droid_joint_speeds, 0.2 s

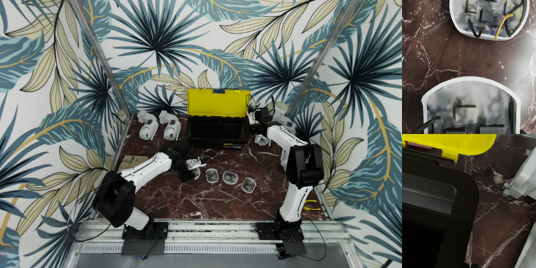R joints 8 111 85 -24 -1 -3, 514 -228 125, 62 12 -77, 20 -98 1, 0. L joints -32 86 57 -45 12 39, 246 110 88, 11 -33 -94, -95 -31 0, 62. Camera -125 58 884, 62 0 -79, 0 -100 0

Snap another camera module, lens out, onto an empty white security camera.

[0.01, 0.01, 0.04, -0.05, 0.01, -0.02, 1.00, 0.00, 0.00, 0.00, 0.00, 0.00, 0.00, 0.44]
